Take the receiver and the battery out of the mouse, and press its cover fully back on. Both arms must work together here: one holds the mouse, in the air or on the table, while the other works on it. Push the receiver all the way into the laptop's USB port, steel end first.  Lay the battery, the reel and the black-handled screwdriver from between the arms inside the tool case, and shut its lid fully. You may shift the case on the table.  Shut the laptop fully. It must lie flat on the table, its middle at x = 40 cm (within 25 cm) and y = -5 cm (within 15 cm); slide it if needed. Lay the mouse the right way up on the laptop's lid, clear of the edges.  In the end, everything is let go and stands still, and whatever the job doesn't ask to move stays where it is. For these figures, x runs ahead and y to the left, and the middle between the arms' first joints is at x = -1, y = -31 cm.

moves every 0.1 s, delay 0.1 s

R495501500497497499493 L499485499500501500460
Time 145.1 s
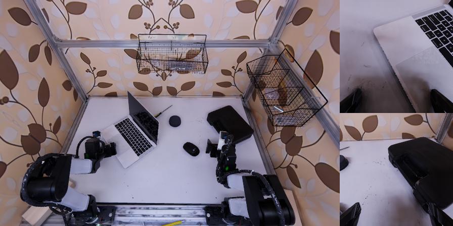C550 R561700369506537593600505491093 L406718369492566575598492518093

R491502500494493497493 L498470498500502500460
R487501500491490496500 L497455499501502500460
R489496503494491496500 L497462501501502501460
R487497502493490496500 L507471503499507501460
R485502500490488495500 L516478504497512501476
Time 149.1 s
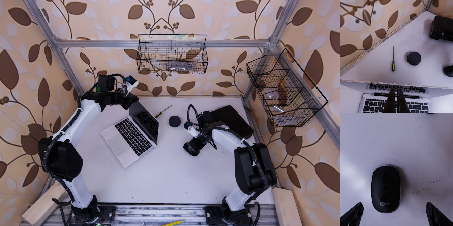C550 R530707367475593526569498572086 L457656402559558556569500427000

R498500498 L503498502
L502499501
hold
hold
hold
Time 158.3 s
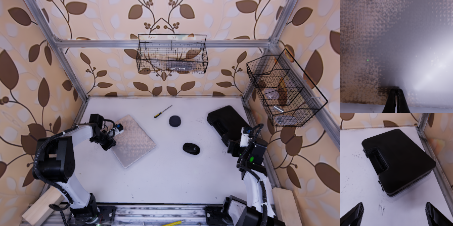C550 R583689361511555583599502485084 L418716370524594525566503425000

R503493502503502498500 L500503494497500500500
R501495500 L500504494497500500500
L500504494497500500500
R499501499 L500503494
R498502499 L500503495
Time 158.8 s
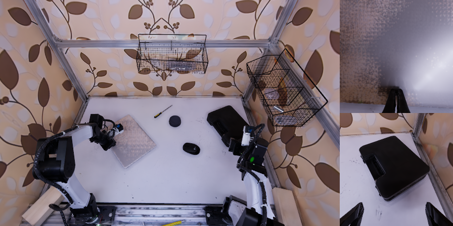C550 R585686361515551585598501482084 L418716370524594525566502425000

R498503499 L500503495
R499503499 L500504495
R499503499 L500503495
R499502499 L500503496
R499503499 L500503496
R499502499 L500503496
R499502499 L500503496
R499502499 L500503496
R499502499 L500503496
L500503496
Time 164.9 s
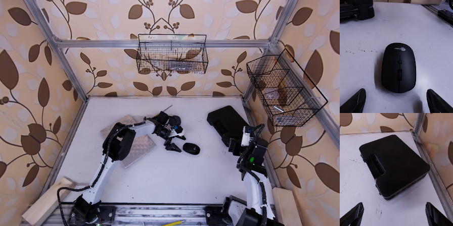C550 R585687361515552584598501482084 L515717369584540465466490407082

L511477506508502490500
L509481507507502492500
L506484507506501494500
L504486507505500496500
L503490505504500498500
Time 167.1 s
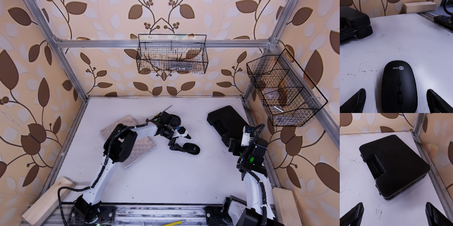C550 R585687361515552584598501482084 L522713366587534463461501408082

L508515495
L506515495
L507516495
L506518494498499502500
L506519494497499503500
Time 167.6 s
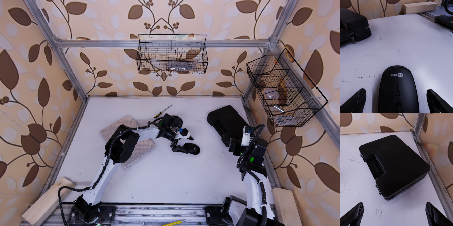C550 R585687361515552584598501482084 L525713365587533464461502408082

L506521494497499503500
L506522494497499503500
L506523495497499503500
L504523496497499503500
L502524497496499503500
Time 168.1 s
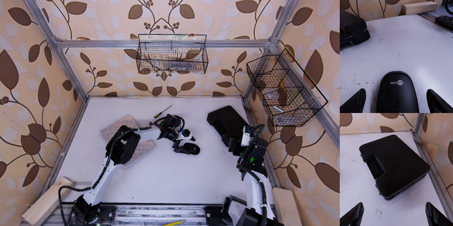C550 R585687361515552584598501482084 L528713364587534464461503408082

L500524498496499503500
L500524499496499503500
L500524499497499503500
L500524499497499503500
L499522498497499503500
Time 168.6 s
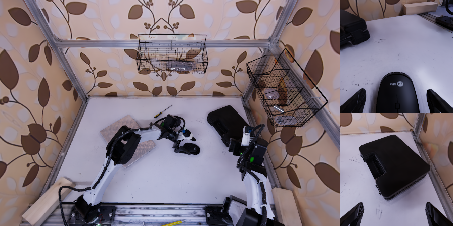C550 R585687361515552584598501482084 L528714364587534464461503408082

L500516498498499502500
L500507499
hold
hold
L499502498
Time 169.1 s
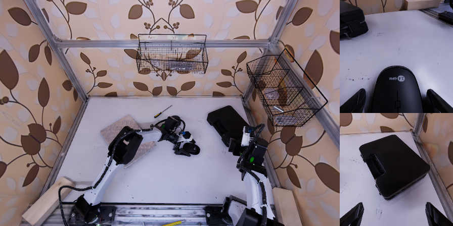C550 R585687361515552584598501482084 L528718363587534464462500408082

L498502498
L498501498
L499500499
hold
L499500499499500500460
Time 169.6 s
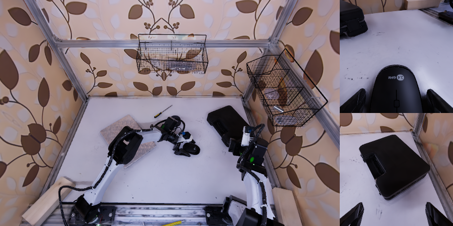C550 R585687361515552584598501482084 L528719363587535464462500408082

L499500499499500500460
L499499500499500501460
L499500499499500501460
L499500499499500501460
L499500499499500501460
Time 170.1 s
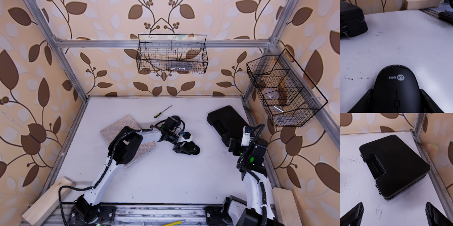C550 R585687361515552584598501482084 L528719363587534464462501408058

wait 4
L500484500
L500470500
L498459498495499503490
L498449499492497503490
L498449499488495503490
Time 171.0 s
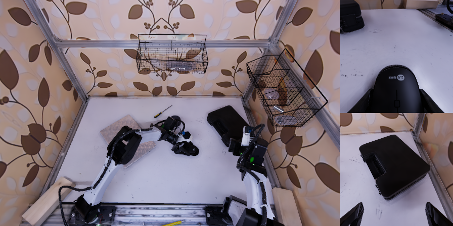C550 R585687361515552584598501482084 L526718361585537462463490408058

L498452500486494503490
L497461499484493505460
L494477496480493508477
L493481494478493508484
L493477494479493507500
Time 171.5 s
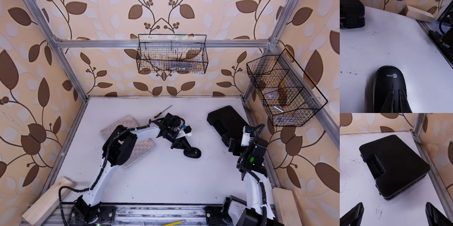C550 R585687361515552584598501482084 L524709358583539460473465410002

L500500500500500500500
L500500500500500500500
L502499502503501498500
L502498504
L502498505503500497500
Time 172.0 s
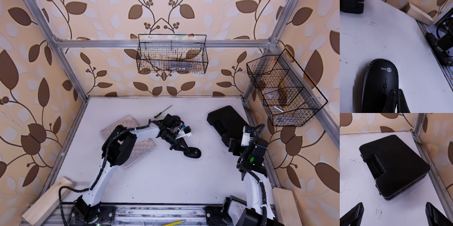C550 R585687361515552584598501482084 L522710356581540458479453414000

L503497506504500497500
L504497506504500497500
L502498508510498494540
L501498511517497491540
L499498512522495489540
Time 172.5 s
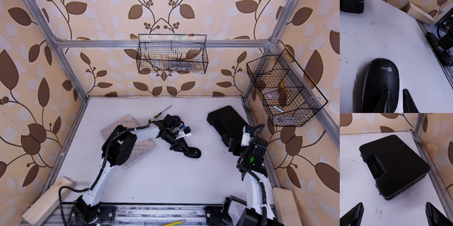C550 R585687361515552584598501482084 L522710356582539458478454414027

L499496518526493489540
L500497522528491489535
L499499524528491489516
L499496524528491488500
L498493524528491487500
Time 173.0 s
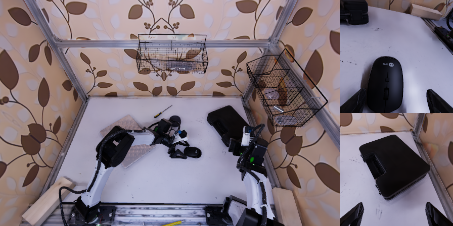C550 R585687361515552584598501482084 L520713357588538472479479405082

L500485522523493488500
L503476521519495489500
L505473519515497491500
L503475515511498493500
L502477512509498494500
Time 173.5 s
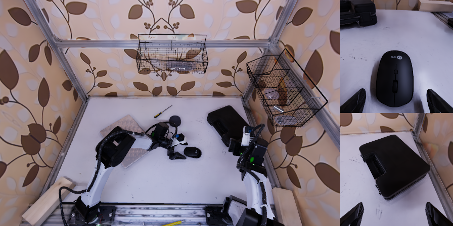C550 R585687361515552584598501482084 L519716359591537482483494402082

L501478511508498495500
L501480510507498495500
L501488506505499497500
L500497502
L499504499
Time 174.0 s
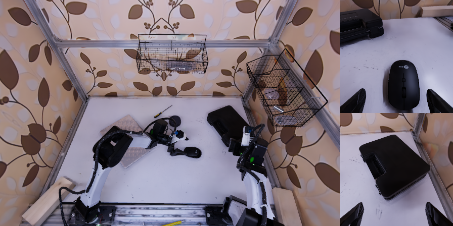C550 R585687361515552584598501482084 L520710363593533487485503401082

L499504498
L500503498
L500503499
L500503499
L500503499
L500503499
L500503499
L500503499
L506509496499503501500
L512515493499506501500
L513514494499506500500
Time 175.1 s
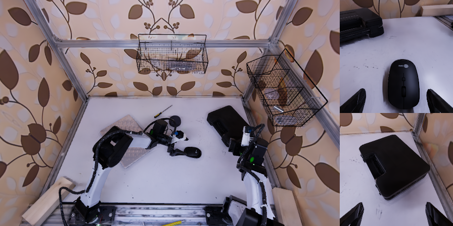C550 R585687361515552584598501482084 L520710363593534487485504401082

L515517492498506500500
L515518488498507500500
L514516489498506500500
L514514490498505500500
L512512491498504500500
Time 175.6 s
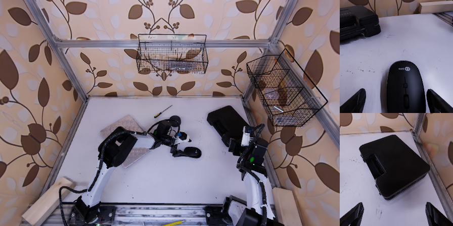C550 R585687361515552584598501482084 L524714362593534483481504402082

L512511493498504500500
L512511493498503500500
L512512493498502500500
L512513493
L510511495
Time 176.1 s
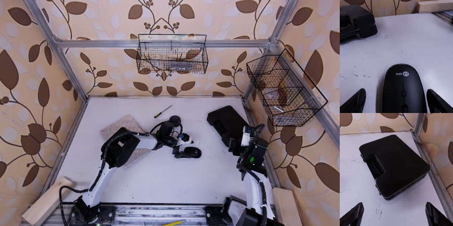C550 R585687361515552584598501482084 L527716360592534481478504402082

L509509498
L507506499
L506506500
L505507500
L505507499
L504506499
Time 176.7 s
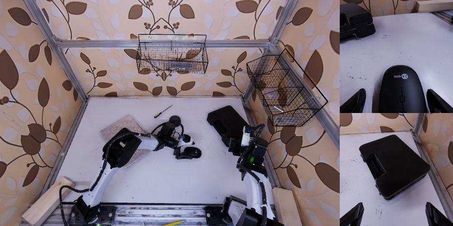C550 R585687361515552584598501482084 L529717360592534480478503403082

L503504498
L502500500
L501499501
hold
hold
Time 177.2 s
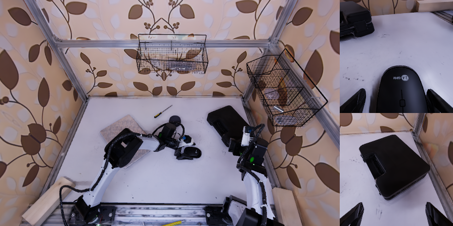C550 R585687361515552584598501482084 L530718359592534480478503403082

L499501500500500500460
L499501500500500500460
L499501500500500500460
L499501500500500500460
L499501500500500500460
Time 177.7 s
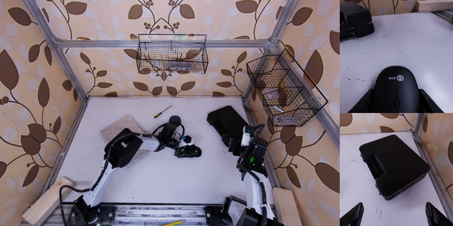C550 R585687361515552584598501482084 L530718359592534480478503403057

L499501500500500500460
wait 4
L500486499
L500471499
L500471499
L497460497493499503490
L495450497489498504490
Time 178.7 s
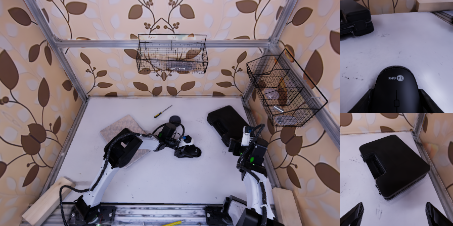C550 R585687361515552584598501482084 L529718359591535479478500402057

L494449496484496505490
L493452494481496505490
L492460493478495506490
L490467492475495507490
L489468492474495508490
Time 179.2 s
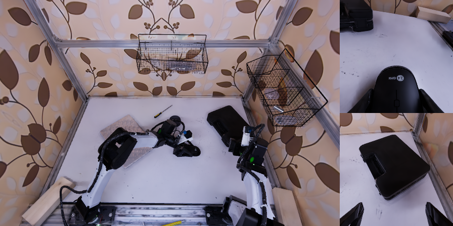C550 R585687361515552584598501482084 L527711356589540476485477404057

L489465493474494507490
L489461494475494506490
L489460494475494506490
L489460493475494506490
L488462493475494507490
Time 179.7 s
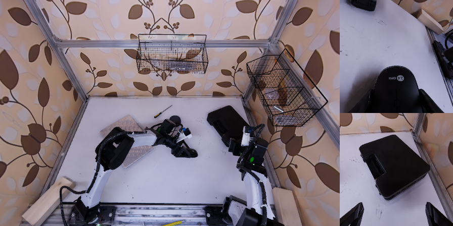C550 R585687361515552584598501482084 L523710353585544471499446416057

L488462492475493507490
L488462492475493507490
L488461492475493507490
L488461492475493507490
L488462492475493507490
